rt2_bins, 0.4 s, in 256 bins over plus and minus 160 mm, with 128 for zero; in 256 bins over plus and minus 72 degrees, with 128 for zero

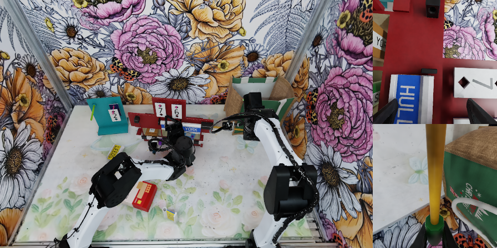R 428 -342 180, 47 -27 -84, 85 -11 51, 18. L 461 7 182, 91 42 3, -5 5 100, 88. Camera -135 -58 885, 65 -1 -76, -1 -100 1

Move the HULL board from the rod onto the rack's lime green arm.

0 128 128 128 128 128 128 245 125 125 127 128 128 127 15
